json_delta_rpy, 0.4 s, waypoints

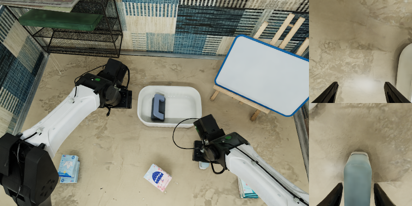R 299 -167 23, 13 0 -99, -4 -100 -1, 51. L 462 168 73, 30 1 -96, 3 -100 0, 71. Camera 145 -3 762, 42 4 -91, 8 -100 -1

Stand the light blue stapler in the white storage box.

{"right": {"position": {"x": -0.4, "y": 0.3, "z": 0.2}, "rotation": {"roll": -0.1, "pitch": -0.2, "yaw": 0.1}, "grip": 0.12}, "left": {"position": {"x": 0.1, "y": -0.1, "z": -0.8}, "rotation": {"roll": 0.1, "pitch": -0.8, "yaw": 0.1}, "grip": 0.77}}
